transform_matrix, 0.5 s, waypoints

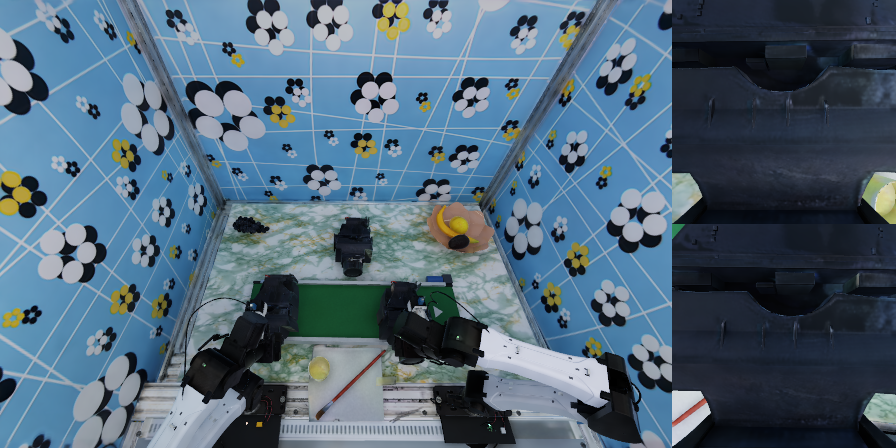R 124 -133 121, 32 13 -94, 4 -99 -13, 77. L 129 261 122, 51 -13 -85, -5 -99 12, 77. Camera -105 70 923, 62 0 -78, 1 -100 0
right matrix: 0.948 0.035 0.318 0.124 -0.008 -0.991 0.134 -0.133 0.319 -0.129 -0.939 0.121; gripper: 0.077
left matrix: 0.858 -0.053 0.510 0.129 0.017 -0.991 -0.131 0.261 0.513 0.121 -0.850 0.122; gripper: 0.077

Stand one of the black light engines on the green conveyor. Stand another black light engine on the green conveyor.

right matrix: 0.902 -0.004 0.431 0.140 -0.066 -0.989 0.130 -0.136 0.426 -0.146 -0.893 0.128; gripper: 0.037
left matrix: 0.811 -0.030 0.584 0.142 0.053 -0.991 -0.124 0.260 0.582 0.131 -0.802 0.129; gripper: 0.036
